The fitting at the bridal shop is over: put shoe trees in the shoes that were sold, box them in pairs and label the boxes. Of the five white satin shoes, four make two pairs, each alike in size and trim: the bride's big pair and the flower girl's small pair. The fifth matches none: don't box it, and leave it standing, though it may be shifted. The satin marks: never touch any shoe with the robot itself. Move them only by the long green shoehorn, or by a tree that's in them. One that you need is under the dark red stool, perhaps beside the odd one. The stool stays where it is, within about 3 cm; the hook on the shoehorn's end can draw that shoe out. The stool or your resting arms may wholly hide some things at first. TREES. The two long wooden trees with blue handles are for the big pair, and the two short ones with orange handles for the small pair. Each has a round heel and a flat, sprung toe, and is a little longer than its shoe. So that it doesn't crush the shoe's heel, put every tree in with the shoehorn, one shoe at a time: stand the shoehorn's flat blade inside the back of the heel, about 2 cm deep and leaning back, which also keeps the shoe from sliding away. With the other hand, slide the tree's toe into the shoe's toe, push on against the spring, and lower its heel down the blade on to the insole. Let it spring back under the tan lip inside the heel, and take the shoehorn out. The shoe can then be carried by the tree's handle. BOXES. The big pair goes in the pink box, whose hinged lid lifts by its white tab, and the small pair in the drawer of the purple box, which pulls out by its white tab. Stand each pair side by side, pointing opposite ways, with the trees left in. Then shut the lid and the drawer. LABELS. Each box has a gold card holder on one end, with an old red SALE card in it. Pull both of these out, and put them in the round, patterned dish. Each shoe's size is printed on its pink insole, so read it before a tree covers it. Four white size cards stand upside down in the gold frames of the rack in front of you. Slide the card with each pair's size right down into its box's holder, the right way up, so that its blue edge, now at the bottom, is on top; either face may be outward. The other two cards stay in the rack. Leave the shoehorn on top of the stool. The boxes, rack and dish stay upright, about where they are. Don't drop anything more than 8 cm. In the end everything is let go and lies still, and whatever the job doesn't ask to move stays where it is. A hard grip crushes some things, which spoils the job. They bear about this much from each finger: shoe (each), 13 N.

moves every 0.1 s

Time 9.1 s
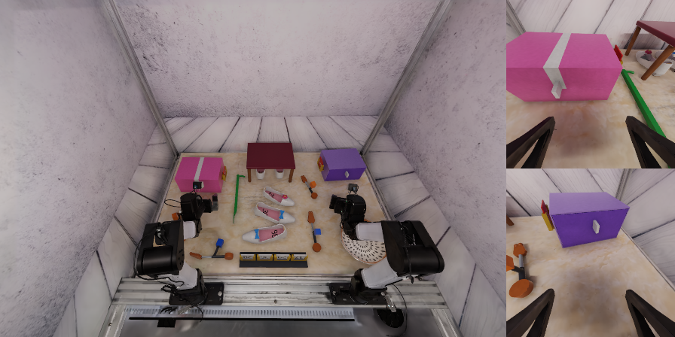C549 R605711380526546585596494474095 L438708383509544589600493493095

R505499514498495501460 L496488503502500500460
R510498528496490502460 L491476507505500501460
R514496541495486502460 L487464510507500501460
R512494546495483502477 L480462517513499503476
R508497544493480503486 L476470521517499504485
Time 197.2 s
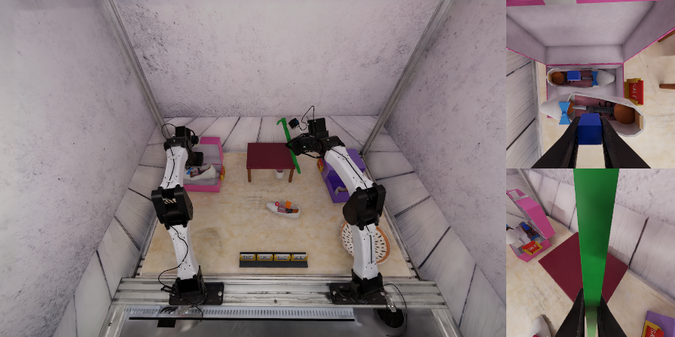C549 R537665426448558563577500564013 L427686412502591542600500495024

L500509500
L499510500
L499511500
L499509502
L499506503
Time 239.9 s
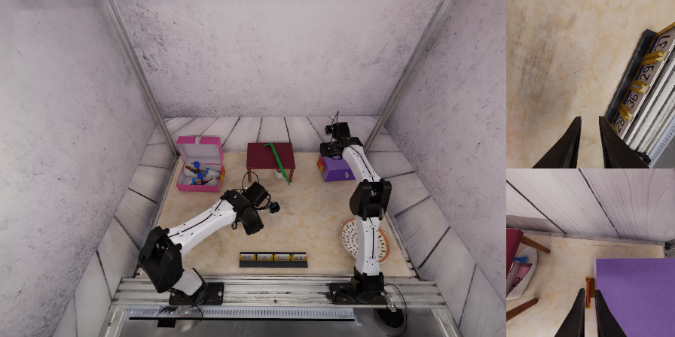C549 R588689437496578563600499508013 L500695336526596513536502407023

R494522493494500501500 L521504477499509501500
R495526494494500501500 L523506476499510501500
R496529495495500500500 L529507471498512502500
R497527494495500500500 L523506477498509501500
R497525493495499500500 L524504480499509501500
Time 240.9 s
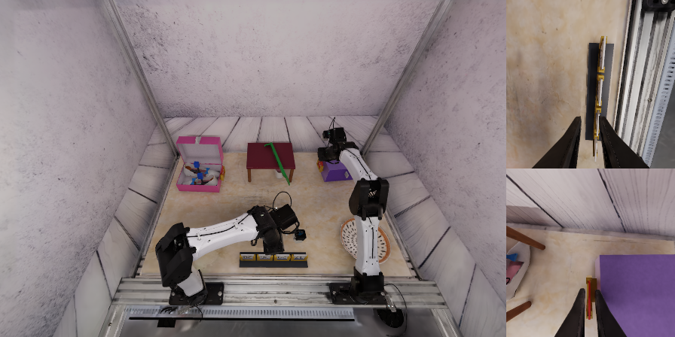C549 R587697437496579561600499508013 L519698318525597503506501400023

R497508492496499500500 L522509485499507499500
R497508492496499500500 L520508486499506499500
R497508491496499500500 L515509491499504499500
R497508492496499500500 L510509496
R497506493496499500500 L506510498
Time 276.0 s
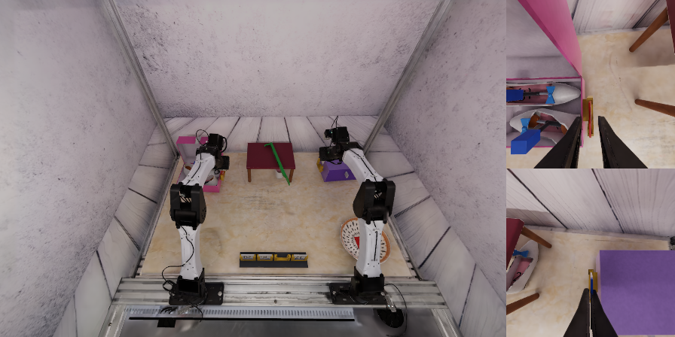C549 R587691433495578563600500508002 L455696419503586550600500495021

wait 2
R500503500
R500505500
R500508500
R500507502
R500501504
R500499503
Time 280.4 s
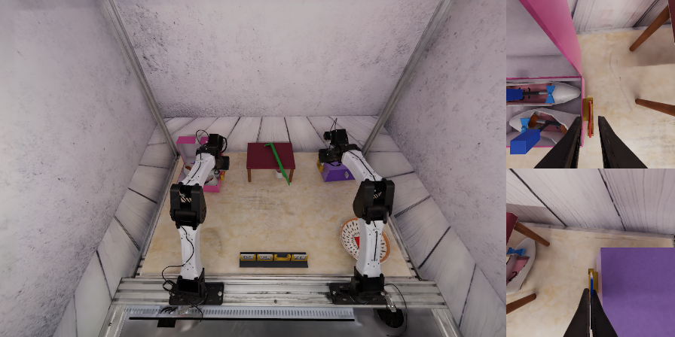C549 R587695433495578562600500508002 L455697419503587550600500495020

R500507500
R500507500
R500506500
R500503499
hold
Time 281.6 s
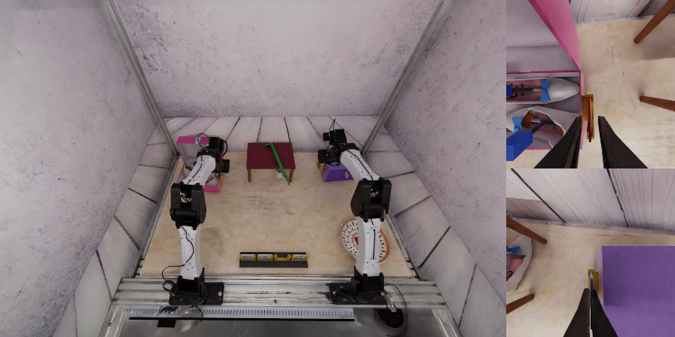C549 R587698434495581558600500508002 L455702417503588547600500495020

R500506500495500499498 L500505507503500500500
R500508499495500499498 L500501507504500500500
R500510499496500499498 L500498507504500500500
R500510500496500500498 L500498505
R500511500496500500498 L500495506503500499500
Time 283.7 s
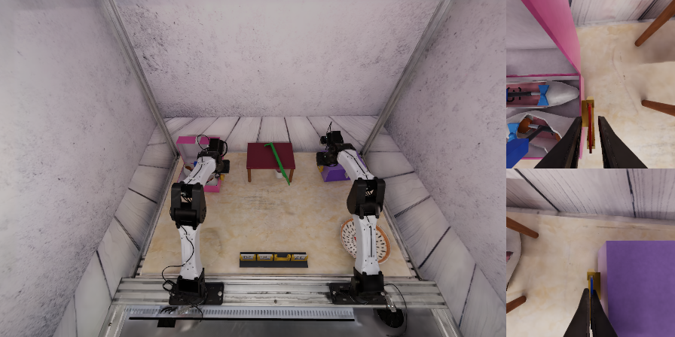C549 R587705434495585552600500508002 L455703419503587550600499495020

hold
hold
hold
R500502500 L500500499500500500480
R500504500 L500500499500500500480
R500503500 L500500499500500500493
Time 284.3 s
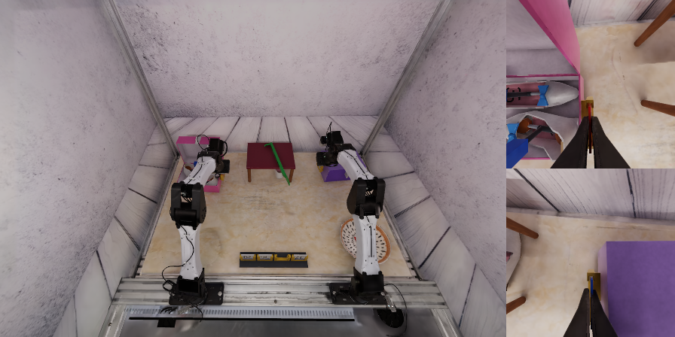C549 R587705434495585553600500508002 L455703419504587550600499494002

R500503499
R500503499499500499514
R500503499499500499511
R500503499499500500508
R501502499
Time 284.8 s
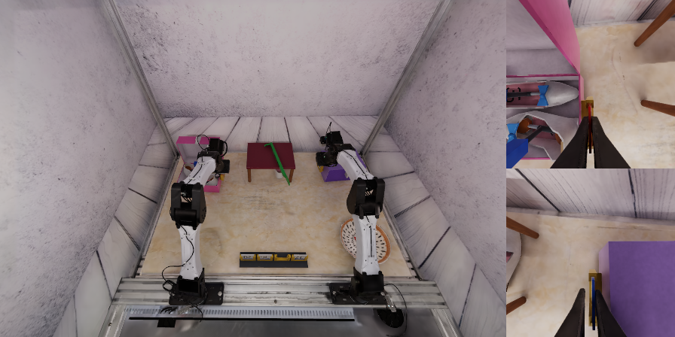C549 R586706434495585552600500508013 L455703419504587550600499494002

R501502499
R501502499
R501501499 L500497501
R501502499 L500494502
R501491496 L500488502
R501481494 L500483503
R501470492 L500480502
R501459492 L500480501
R500460496503500500500 L500481501
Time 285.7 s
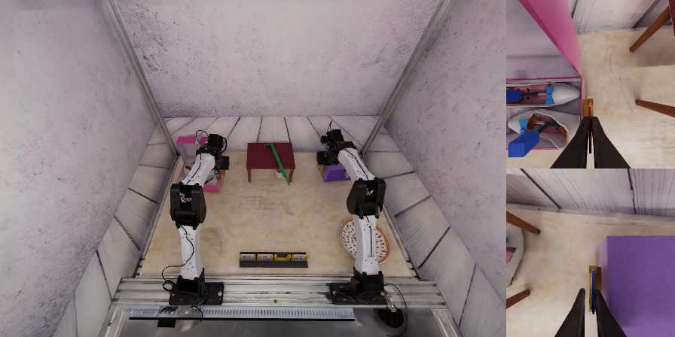C549 R586703432496587549600500508013 L455696419504586551600499495002

R500466496503499500500 L500483500
R500471497503499500500 L500486500
R500474499504499500500 L500493500
R500474501505499500500 L500496499
R499475503506499500500 L500498498
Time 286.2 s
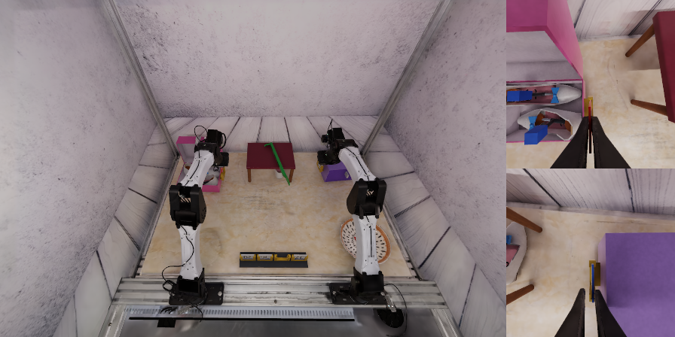C549 R587701430496588547600500508013 L455691420504586552600499495002

R499474503506499500500 L500496498
R499474503506499500500 L500493499
R500474503506499500500 L500493499
R500475503506500500500 L500497499
R500476503506500500500
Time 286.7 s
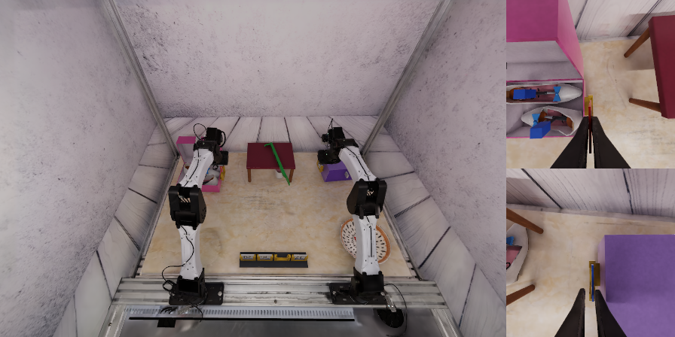C549 R587699430496587549600500508013 L455688419504586551600499495002

R500480502505499500500
R500486502503500500500
R500494502 L500502501
R499502501 L500504501
R500509498 L500506500
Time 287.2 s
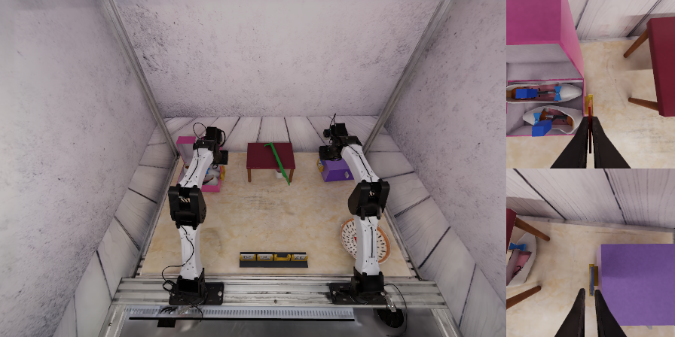C549 R587692432496584553600500508013 L455687419504586551600499495002

R500509498 L500506501
R500509498 L500505501
R500509498 L500503500
R500508499
R500508499
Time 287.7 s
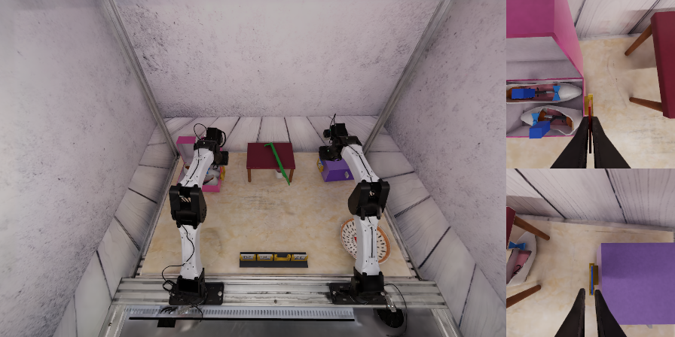C549 R587693431496585553600500508013 L455689419503587550600499495002

R500507500
R500507500
R500507500
R500507500
R500506500
R500506500
R500505501
R500504500
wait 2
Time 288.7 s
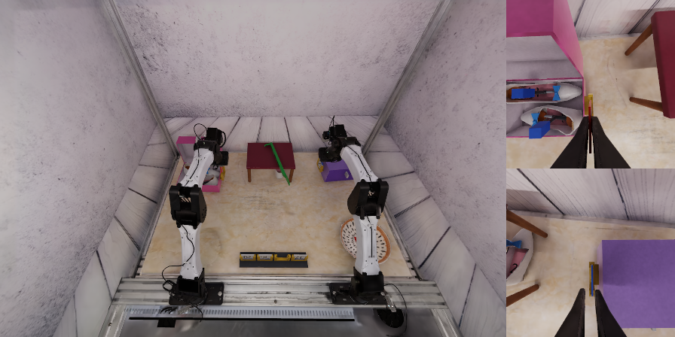C549 R587695431496586551600500508013 L455689419503587550600499494002

R500497501
R500496501 L500497501
R500496501 L500497501
R500496501 L500497501
R500493500503500500500 L506497495502502499498
R499489498505499500500 L511496490503504498498
R499483494508499501500 L519496478504507497498
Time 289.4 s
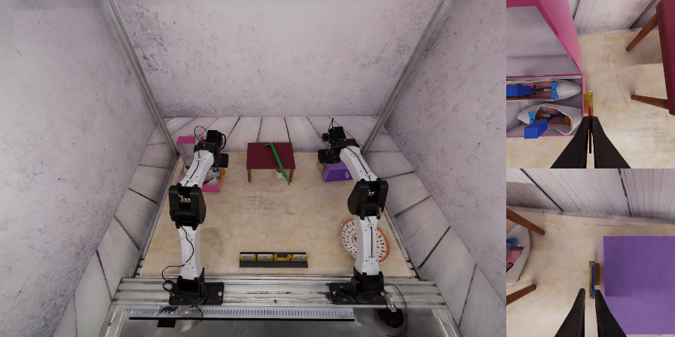C549 R587700429496587549600500508013 L455692416504588548600499494002

R499466493513499501500 L525490471505510496498
R499456499515499501500 L523484479507509496498
R498451498516499501500 L531485480507510495498
R498459493513499501500 L534489482507511495498
R498469483509499501500 L539494475506512494498
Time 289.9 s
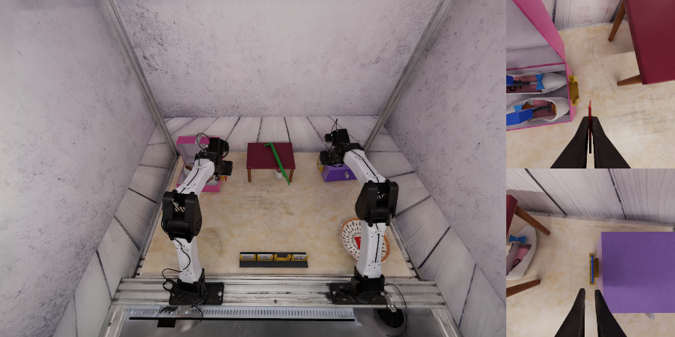C549 R587694425496583556600500508013 L463691405513586550598495483002

R498473487508499501500 L533492481505510495498
R497465484511499501500 L534489482507511494498
R496458479515499502500 L535488482507511494498
R495452471517498502500 L539492476507512494498
R494452480517498502500 L535491482506510495498
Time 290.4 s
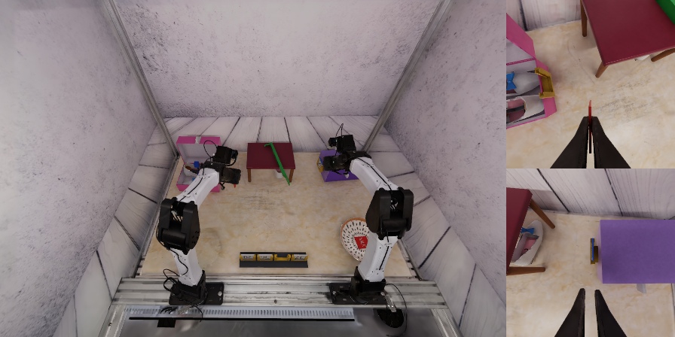C549 R587688414495579561600500508013 L475692396524583551595491470002

R493450482518498502500 L535491482506510494498
R491455480517497502500 L535492481505510494498
R490460470515497503500 L538494475505511494498
R491463477513497503500 L533493480504509495498
R491460476514497503500 L535492481504509494498
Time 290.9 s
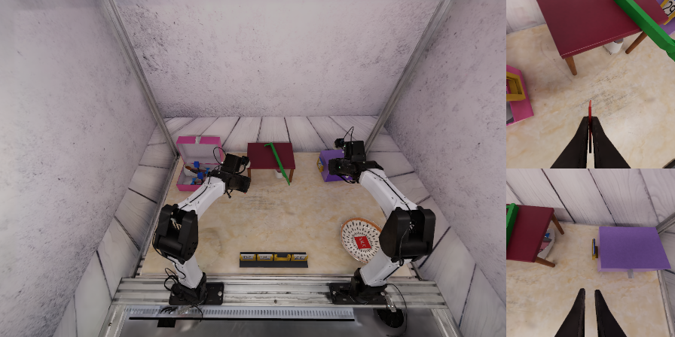C549 R587677403494570572600499509013 L488692387534580550590488457002

R491462474514497503500 L536492481504509494498
R491465465513497503500 L540495476504510493498
R491467473512497503500 L534494479503508494498
R491464474513498503500 L534493480504508493498
R491465472513498503500 L535492481504508493498
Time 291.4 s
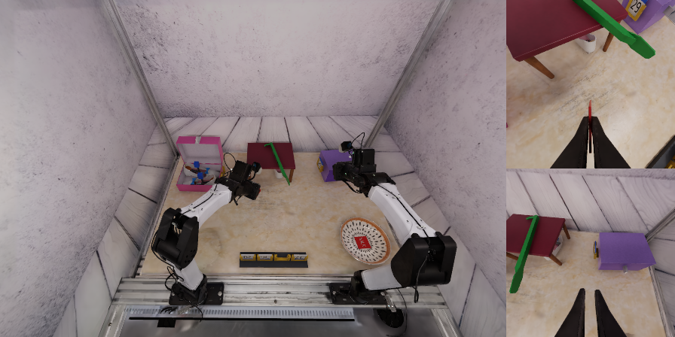C549 R586668392492561579599499511013 L500693379544577547583486446002

R491467465512497503500 L540494477504509493498
R493469472511498503500 L535493481503508493498
R493467473512498503500 L535493481503508493498
R492470471511498503500 L535493481503508493498
R492470465512498503500 L540493478503509493498
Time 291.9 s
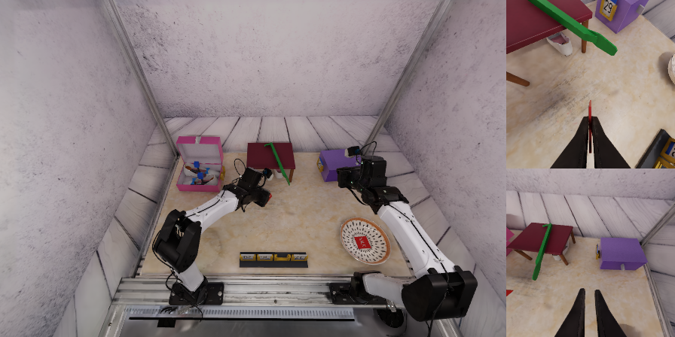C549 R584659380489551585599500512013 L512693372552573544576484436002

R494472472511498503500 L534493481503508493498
R495472471510499502500 L536493480502508493498
R495475469509499502500 L536495480502508493498
R495476463509499502500 L541497478502509493498
R497479469508499502500 L535499481501508494498
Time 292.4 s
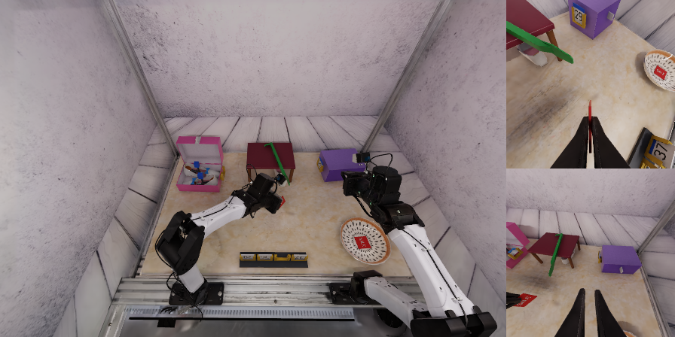C549 R583648368487539591599500515013 L526691364562568539566483427002

R498477469509500502500 L536503481500508495498
R498479469508500502500 L537508481500508496498
R497478464509500502500 L542510479500510496498
R499480470508500502500 L536507482500508496498
R499484478506500502500 L537502483500508495498
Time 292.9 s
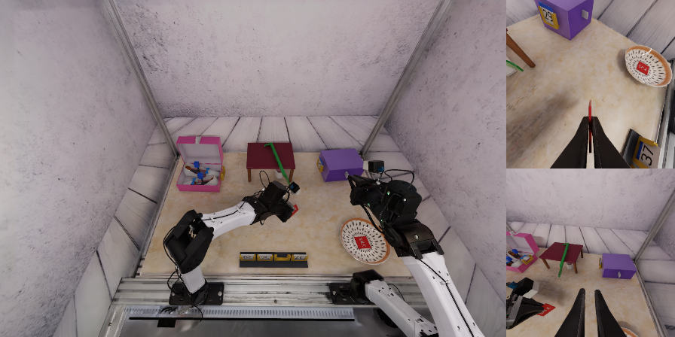C549 R582639356485527595599499516013 L538694356568566532556482420002

R499490485504500502500 L540498484501508494498
R497492486503499501500 L547498482501510494498
R498491487503499501500 L540498485501508494498
R499492489503500501500 L540498484501509494498
R500491491503500502500 L541499484501509494498
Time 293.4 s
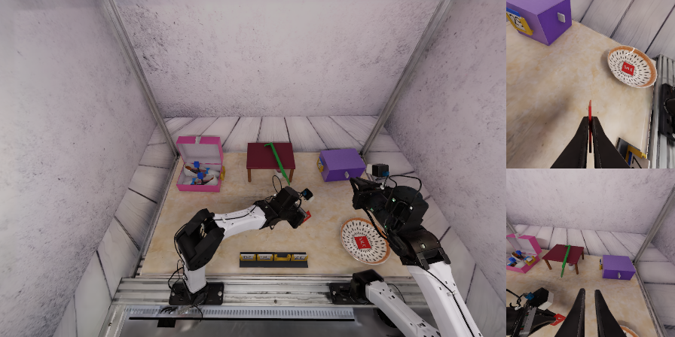C549 R581636352484523596599499517013 L551695349574563525546481413002

R499490491504500502500 L548499482501510494498
R499492493503500502500 L540499484501509495498
R499492494503500502500 L540500482501509495498
R500493495 L541500483501510495498
R500494496 L548501481502511495498
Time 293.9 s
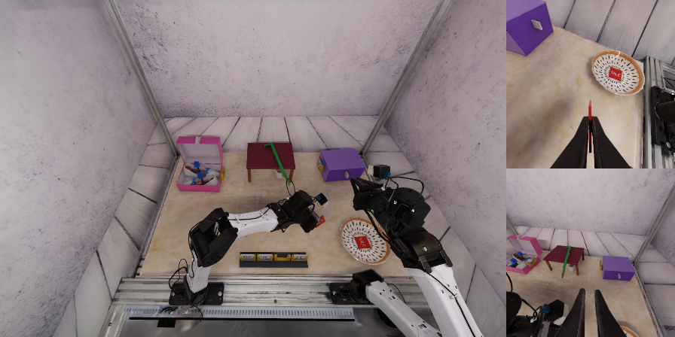C549 R581635351484522596599499516013 L565696344579559518536480409002

R500494496 L538501483501510496498
R500494496 L538502481502511496498
R500494496 L540500483502511495498
R500496497 L548500482503512494498
R499497499 L539502484502510495498
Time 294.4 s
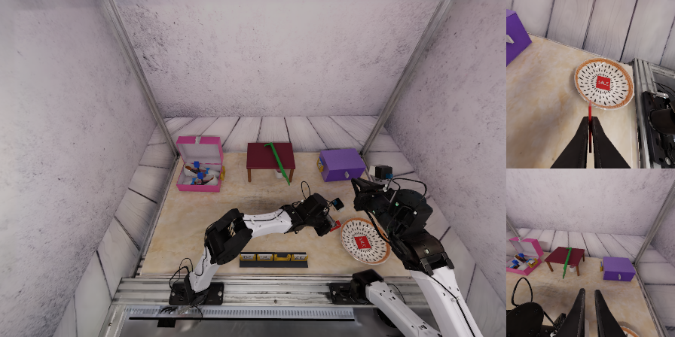C549 R581634350484520597599500516013 L580696339583555509524481405002

L539504481502511496498
L541504482502511496498
L548504482502512496498
L536507483501510498498
L534511484500510499498
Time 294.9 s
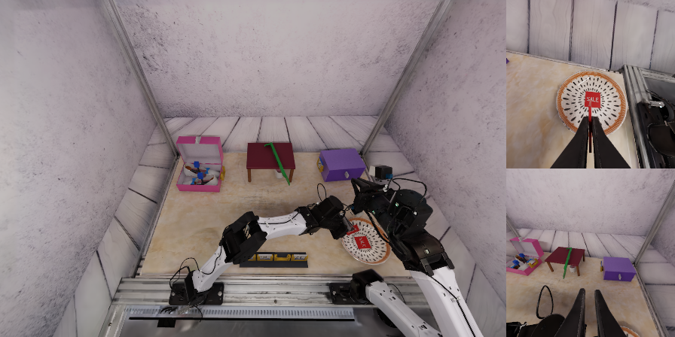C549 R581634350484520597599500517013 L595695335587550502511483402002

L536511486500509499498
L545509489501509498498
L534512488500507499498
L526521487500507500498
L521528489500506500498
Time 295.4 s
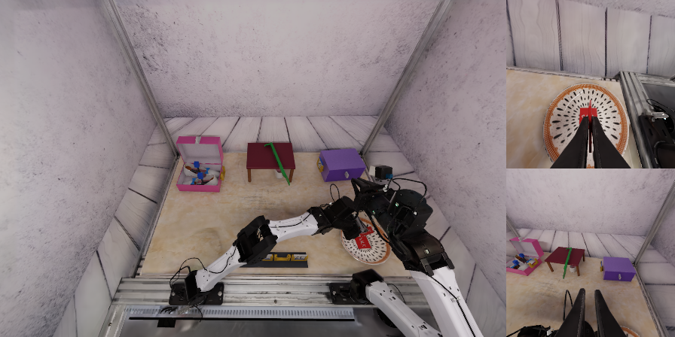C549 R581634350484520597599500517013 L608696334589545496504485401002

L518524493500504499498
L511528493500503501498
L505526492499503501498
L505522492
L504523492
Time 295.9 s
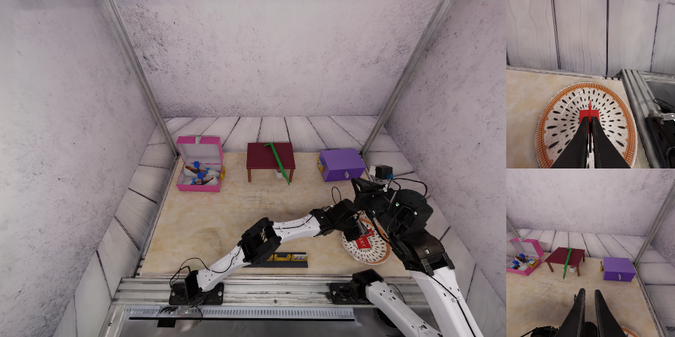C549 R581634350484520597599500517013 L611701334589545495502485401002

L503527491499502501498
L503529491499502502498
L503528492499502502498
L503527492499502502498
L503527492499502502498
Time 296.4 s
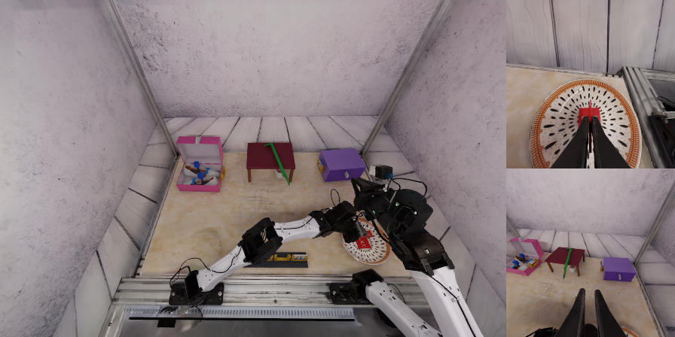C549 R581634350484520597599500517013 L610705334589546495502485401002

L503525492499502502498
L503523492499502502498
L502521492499502502498
L502518492
L502518492
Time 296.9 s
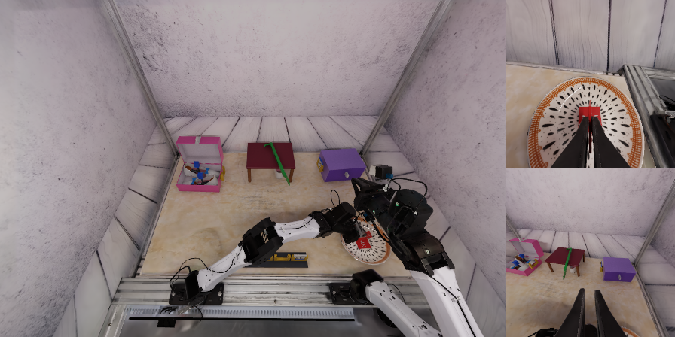C549 R581634350484520597599500517013 L610706334588546495502484401002

L502518492
L502517493
L501513495
L501505497
L501498500
